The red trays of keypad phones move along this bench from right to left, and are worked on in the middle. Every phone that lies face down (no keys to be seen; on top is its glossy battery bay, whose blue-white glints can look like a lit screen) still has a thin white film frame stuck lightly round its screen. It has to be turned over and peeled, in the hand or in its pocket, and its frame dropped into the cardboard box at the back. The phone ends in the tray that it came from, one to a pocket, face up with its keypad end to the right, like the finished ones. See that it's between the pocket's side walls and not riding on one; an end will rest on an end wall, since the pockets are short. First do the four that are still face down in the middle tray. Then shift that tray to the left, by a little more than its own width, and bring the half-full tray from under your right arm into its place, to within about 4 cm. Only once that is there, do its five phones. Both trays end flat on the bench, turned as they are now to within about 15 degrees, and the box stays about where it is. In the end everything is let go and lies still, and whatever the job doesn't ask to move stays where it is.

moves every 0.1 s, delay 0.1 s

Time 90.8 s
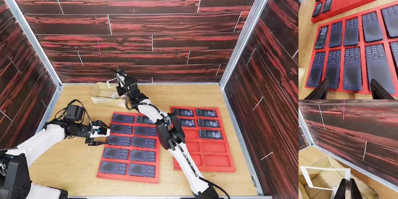C551 R452683430445521581583503556006 L448691345575565514491531405065

R502509504503501499494
R502505504503501500494
R502501504504501500494
R502497504504501500494
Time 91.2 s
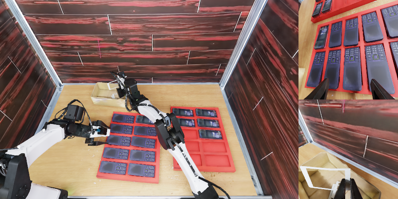C551 R452687430445523580583503556006 L448691345575565514491531405065

R502495504504501501494
R502494504505501501494
R502494504504501501494
R502495503504501500495
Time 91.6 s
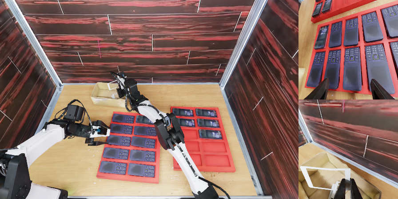C551 R452687430445523580583502556006 L448691345575565514491531405065

R502497503
R502498502
R502499501
hold
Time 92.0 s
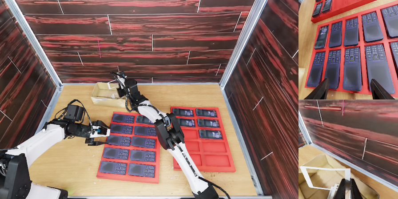C551 R452685431445520581583501556006 L448691345575565514491531405065

hold
hold
hold
hold
R499499499500500501540
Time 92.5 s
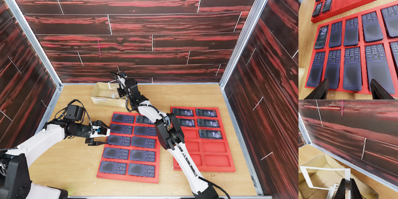C551 R452686431446520582583500555006 L448691345575565514491531405065

R499499500500500501540
R499498500500500501540
R499497500500500501540
R499497500500500501538
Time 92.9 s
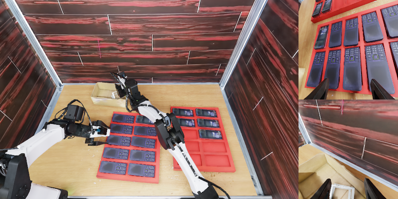C551 R452686431446520581583500555060 L448691345575565514491531405065

R499497500500500501519
R499498500
R499497500
R499497500
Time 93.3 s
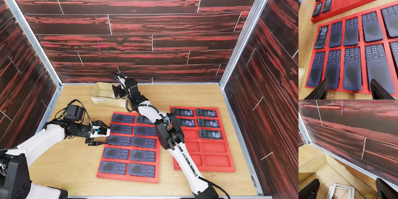C551 R452686431446520581583500555088 L448691345575565514491531405065

R499498500
R499498500
R499498500
R500496500
R500495500
R500485499502500501500
R501474499504500502500
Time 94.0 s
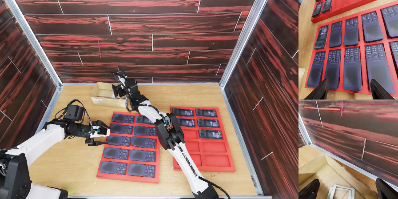C551 R452685431446519582583501555088 L448691345575565514491531405065

R511471491501501500500
R521466483499501499500
R542468467494503496500 L500500501
R559464457493504495500 L501500501499500500500
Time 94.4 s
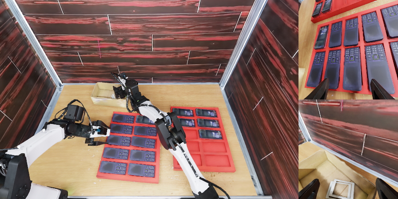C551 R455687428447525581584501555088 L448691345575565514491531405065

R572466450493506495500 L509504510494500501500
R575472448493506496500 L517507519489500501500
R575484446493507496500 L533513537484500502500
R573494444493507496500 L543518549482499503500
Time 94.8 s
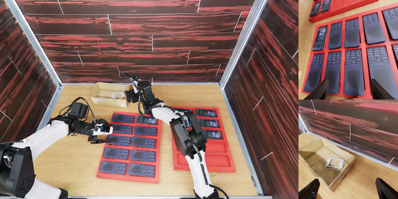C551 R477680412454537581587501550088 L452693349575566509489525404065

R572500443493507496500 L551522558482497504500
R572499442495508497500 L553525560483496504500
R573498442496509498500 L550525558487494504500
R573499442498509499500 L548524556490494503500
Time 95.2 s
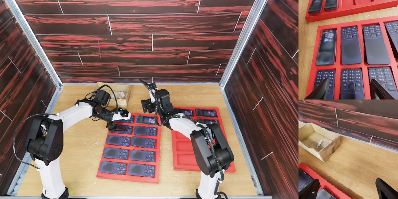C551 R501681394463545581591501541088 L470700369574568498488510401065

R572501442499511500500 L535519541494495503500
R572504442500512500500 L524515530496496502500
R565505445501512500500 L509510514496497503500
R560505448503512500500 L502507508497497502500
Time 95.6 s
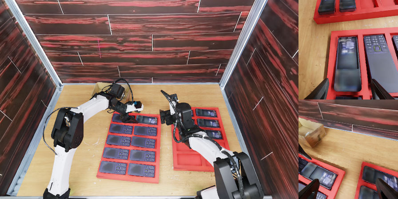C551 R526681376475545586596501528088 L483705382573568497490506401065

R542506461502509500500 L498506503498498503500
R528508472501506500500 L498507501498498502500
R512508485 L498507501499499502500
R506510490 L498507501
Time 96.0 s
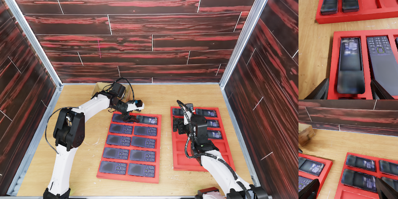C551 R540680366484541590598501517088 L484705383573568497491505400065

R502508493 L498506501
R502506493 L498506501
R502506493 L499505501
R501505494 L499502501
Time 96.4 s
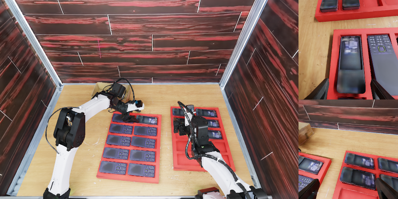C551 R540682365485541590599501517088 L483707383572569497492504400065

R500503496
R500502498 L500497501
R500502499 L500497501
L500497501
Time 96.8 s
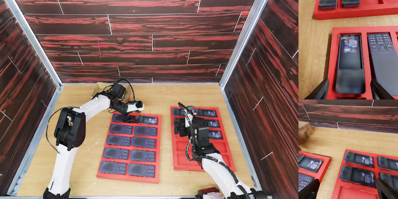C551 R541682364485542590599501516088 L483707383572569496492503400065

L500497501
L500497501
L500498501
L500498501
L500498501
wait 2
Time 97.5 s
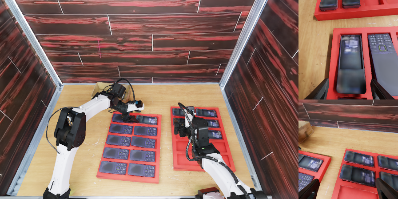C551 R541682363485542589599501517088 L483707383572569497492504400065

hold
L500499499
L501500498
L500503498499500501500
L500507499498500501500
L500514499497500501500
L500521499496500502500
L500524498495500502500
L500523498495500502500
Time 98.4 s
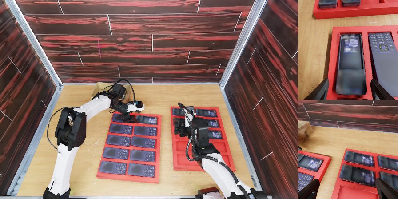C551 R541682363485542589599501517088 L483709383572570496492502400065

L500515499497500501500
L500509499
L500505500
L500505500
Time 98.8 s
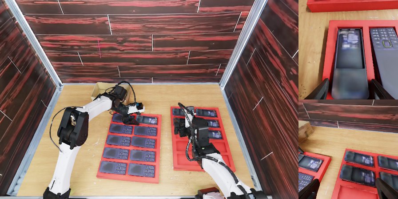C551 R541682363485542589599501517088 L483713383571570494492499400065

L500505499
L500505499
L500505499499500501460
L500505500499500501460
L500505499499500501460
L500505499499500501460
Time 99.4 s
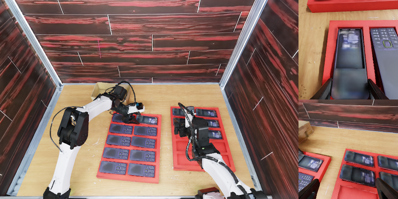C551 R541682363485542589599501517088 L483713383571570494492499400053

L500504499499500501460
L500504499
L500504499
L500500499500500500490
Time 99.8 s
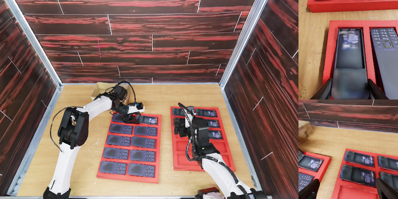C551 R541682363485542589599501517088 L483713383571570494492499400053

L500496499
L500475499504498498490
L500454499507497496490
L498428490504488490490
L497403483502480485490
L495396469493471477490
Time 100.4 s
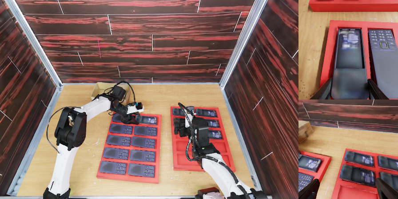C551 R541682363485542589599501517088 L482709380571570497498497400053

L495401461486465471490
R500500500501498497500 L495427452475465468490
R500499500502497494500 L496448449467466466490
R498499500507491482500 L497459450464470464490
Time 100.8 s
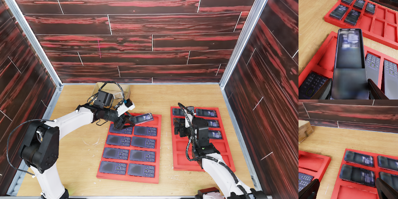C551 R541683363485542589598499517088 L476691364581558511531474409053

R496497499513486471500 L497460450463473462490
R481495492521477458500 L500455462463477461490
R466490486527470450500 L503451473464479460490
R443483476535462446500 L506451489463483461490
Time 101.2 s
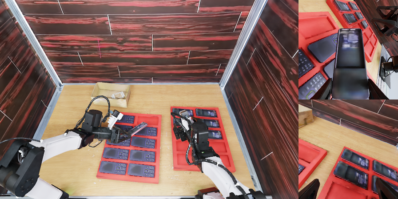C551 R539686361482539590591471531088 L472692347589542517544428446053

R430478470540458446500 L506454495461486462490
R422476465544457448500 L506455501461491464490
R421476463546459451500 L504460501460494466490
R424477464541464462500 L502465499468497471490
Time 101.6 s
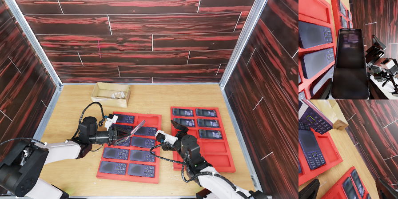C551 R516684349454524586542421545088 L473689344595523519524403494053

R428481466534468472500 L500466499477499476490
R442486480524478484500 L499465499490500483490
R452486494516486493500 L498468499499501488490
R458485514511493499500 L497472498505501492490
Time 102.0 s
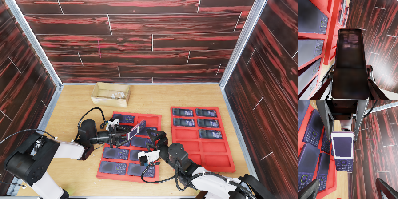C551 R494684338432519570502404528088 L475687345598512518507404526053

R460484526508497502500 L496476498507501494490
R465486529506499503500 L496479498508500495490
R468488526504500504500 L496480498508500495490
R478488517504500504500 L497481498508500496490
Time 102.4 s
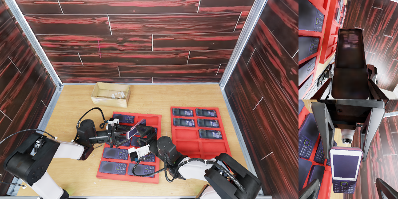C551 R483684346429518568498403524088 L475685345598509518504404527053

R485490510503500503500 L498484498507500497490
R491491504502500503500 L499487499506500498490
R493492502 L499494499503500499490
R493493502
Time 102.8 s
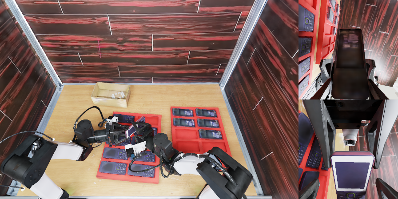C551 R480683349429516569499403522088 L474680344598504518500402521053

R493494502 L500503500
R493494502 L500502500
R495495502
R498497501
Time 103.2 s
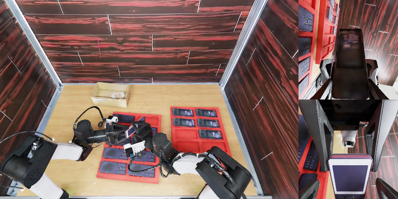C551 R479681349429515568500402521088 L474680344598504518500402521053

hold
hold
hold
R500500500500500500460
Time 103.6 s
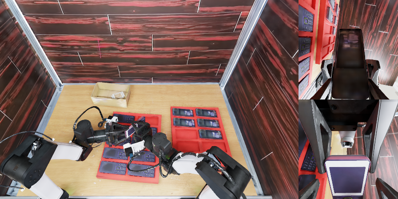C551 R479681349429514569501402521088 L474680344598504518500402521053

R500501500500500500460
R500501500500500500460
R500500500500500500460
R500500500500500500460
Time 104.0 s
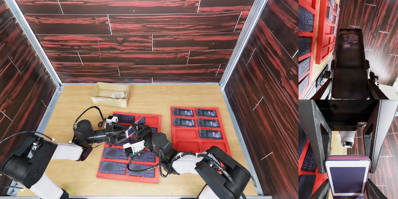C551 R479681349429514569501402521053 L474680344598504518500402521053

R500500500500500500460
hold
hold
L500501500500500500524
L500501500500500500524
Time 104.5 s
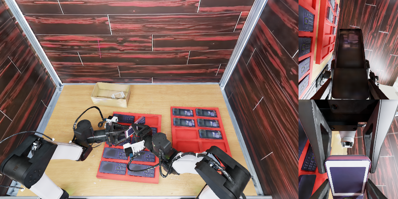C551 R479681349429514569501402521053 L474680344598504518500402521054

L501501500500500500521
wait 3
L499501500
L498501500500502500500
L485500497
L471500495500503500500
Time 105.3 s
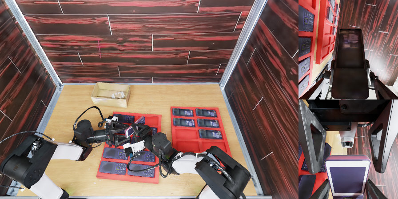C551 R479681349429514569501402521053 L473680344598504517500402521076

L463501493500501501500
L464499490502500501500
R500500500494500498490 L474502491512499506500
R500500501490500496490 L481507494520498510500
